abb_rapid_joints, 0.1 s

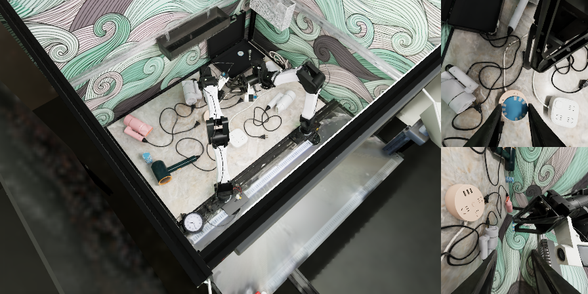R joints 12 101 54 26 -58 -113, 395 -76 185, 32 93 -19, -2 21 98, 53. L joints -29 125 124 -67 23 44, 405 0 181, 10 -50 -86, -98 -22 1, 39. Camera -303 601 1401, 34 -30 -89, -64 -77 1
T_ROB_R: MoveAbsJ [12.2,101.1,53.9,25.7,-57.5,-113.0], vmax, fine, tool0;
T_ROB_R: g_MoveTo 52.6;
T_ROB_L: MoveAbsJ [-29.4,124.9,123.6,-67.2,22.6,43.6], vmax, fine, tool0;
T_ROB_L: g_MoveTo 38.8;

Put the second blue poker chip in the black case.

T_ROB_R: MoveAbsJ [14.0,101.8,54.2,27.0,-56.2,-111.9], vmax, fine, tool0;
T_ROB_R: g_MoveTo 53.7;
T_ROB_L: g_MoveTo 36.0;
